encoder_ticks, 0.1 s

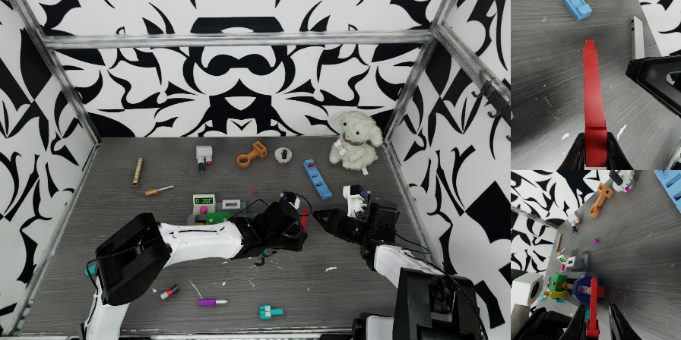R joints -11 74 24 12 -49 29, 315 -231 123, 64 65 -41, 14 -61 -78, 21. L joints -60 119 80 -2 0 -44, 273 -178 87, 36 -63 -68, -41 -77 50, 16. Camera -130 -47 861, 64 -1 -77, -1 -100 0
1927,2890,2321,2187,1485,2374,21,1370,3403,2961,2020,2043,1549,16

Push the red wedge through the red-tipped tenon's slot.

1887,2848,2361,2018,1467,2181,22,1370,3403,2961,2020,2043,1549,3
